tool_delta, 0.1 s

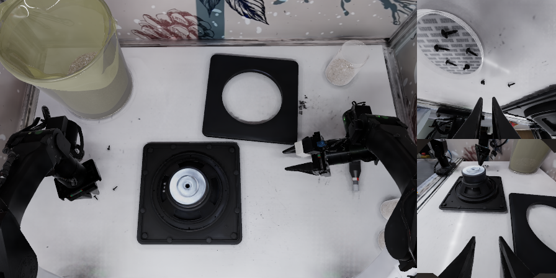R 196 751 187, -88 48 -5, -6 1 100, 41. L -317 801 113, 12 96 -26, 87 3 50, 17. Camera 848, -1 95 31, 100 1 0

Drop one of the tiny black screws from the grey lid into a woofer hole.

R500500500500500500499 L499492495493502481499
